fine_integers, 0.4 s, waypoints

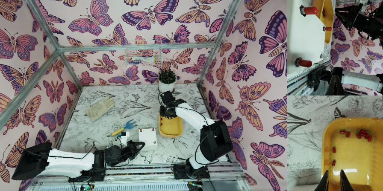R 337 -186 124, 39 6 -92, -10 -99 -10, 20. L 113 -27 169, 48 -85 -22, 11 -20 97, 0. Camera -134 -38 874, 65 0 -76, -2 -100 -2
33700,-18626,12449,-29951,1756,-6108,1977,11284,-2739,16937,17520,4546,3652,0

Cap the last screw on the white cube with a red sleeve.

33743,-20490,10502,-31028,3750,-4710,1948,11286,-2735,16936,17502,4543,3655,0
